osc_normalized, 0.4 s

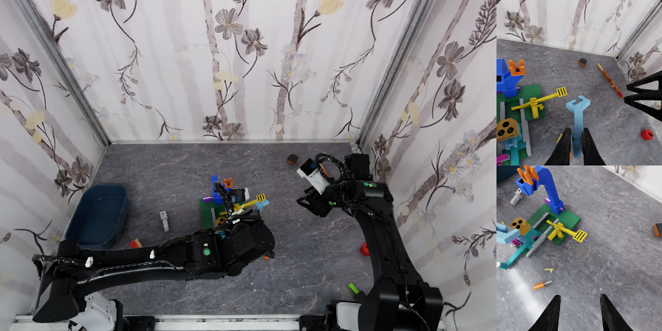R 310 -230 224, 44 57 -70, 75 -65 -6, 36. L 233 -78 263, 86 -29 -42, -16 -94 31, 9. Camera -128 -65 903, 64 0 -77, 0 -100 0

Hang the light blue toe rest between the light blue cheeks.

[0.004, 0.001, 0.008, 0.005, -0.005, 0.001, 0.17, -0.109, 0.059, -0.138, 0.426, 0.025, -0.158, 1.00]
